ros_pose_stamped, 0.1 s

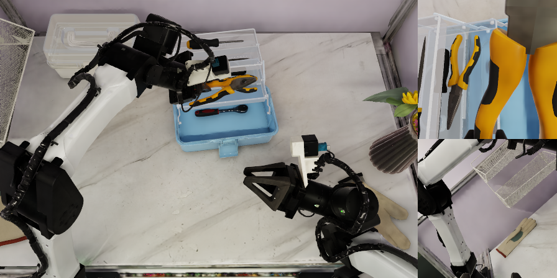R 193 -80 245, 25 95 18, 75 -8 -66, 30. L 427 10 200, 26 -61 -75, -96 -8 -27, 12. Camera 1 4 855, 41 0 -91, 0 -100 0
right_pose: {position: {x: 0.1927, y: -0.0795, z: 0.2449}, orientation: {x: -0.615, y: -0.182, z: -0.401, w: 0.654}}
right_gripper: {position: 0.0297}
left_pose: {position: {x: 0.4266, y: 0.0096, z: 0.2003}, orientation: {x: 0.657, y: -0.664, z: 0.332, w: 0.130}}
left_gripper: {position: 0.0118}

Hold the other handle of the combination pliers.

right_pose: {position: {x: 0.1927, y: -0.0796, z: 0.2445}, orientation: {x: -0.615, y: -0.182, z: -0.401, w: 0.654}}
right_gripper: {position: 0.0309}
left_pose: {position: {x: 0.4407, y: 0.0136, z: 0.1899}, orientation: {x: 0.655, y: -0.690, z: 0.303, w: 0.064}}
left_gripper: {position: 0.0000}
